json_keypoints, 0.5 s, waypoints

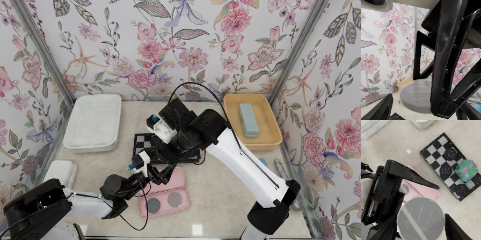R 236 -16 307, 27 39 -88, 81 -58 -1, 63. L 240 -12 276, 56 -74 36, -80 -61 0, 82. Camera -128 -48 898, 64 -1 -77, 0 -100 1
{"right": {"points": [203.5, -62.5, 412.3, 202.2, 8.3, 307.0, 269.5, -39.6, 306.4]}, "left": {"points": [172.2, 77.2, 231.9, 199.5, -42.6, 275.5, 280.4, 19.1, 275.5]}}

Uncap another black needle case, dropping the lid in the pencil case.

{"right": {"points": [201.5, -64.6, 417.5, 208.5, 3.0, 312.9, 263.3, -37.5, 312.6]}, "left": {"points": [168.3, 75.6, 231.0, 194.2, -44.4, 275.0, 276.0, 16.4, 274.7]}}
